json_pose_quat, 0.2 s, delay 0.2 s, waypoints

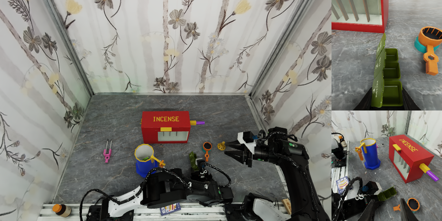R 196 -196 249, 32 88 -35, 94 -35 0, 35. L 195 -96 18, 86 12 -49, 13 -99 0, 39. Camera -123 75 891, 63 -2 -77, -1 -100 1
{"right": {"position": [0.196, -0.196, 0.249], "rotation": [0.328, -0.674, -0.469, -0.467], "gripper": 0.035}, "left": {"position": [0.195, -0.096, 0.018], "rotation": [0.034, -0.861, -0.057, -0.504], "gripper": 0.039}}

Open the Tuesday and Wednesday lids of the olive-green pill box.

{"right": {"position": [0.196, -0.197, 0.250], "rotation": [0.328, -0.674, -0.470, -0.466], "gripper": 0.036}, "left": {"position": [0.195, -0.098, 0.019], "rotation": [0.035, -0.864, -0.056, -0.499], "gripper": 0.060}}
